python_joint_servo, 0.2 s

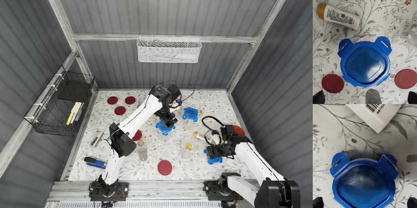R joints -1 60 33 -53 -2 -10, 175 -301 56, 16 4 -99, 16 -99 -1, 94. L joints -44 123 136 -94 1 8, 304 5 217, 9 -13 -99, -79 -61 0, 96. Camera -125 66 893, 63 -2 -78, -1 -100 1
right.servo_j([-0.023, 1.052, 0.583, -0.933, -0.032, -0.181])
right.gripper.move(0.094)
left.servo_j([-0.762, 2.153, 2.378, -1.642, 0.022, 0.137])
left.gripper.move(0.096)

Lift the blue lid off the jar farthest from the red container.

right.gripper.move(0.096)
left.servo_j([-0.762, 2.138, 2.338, -1.594, 0.020, 0.126])
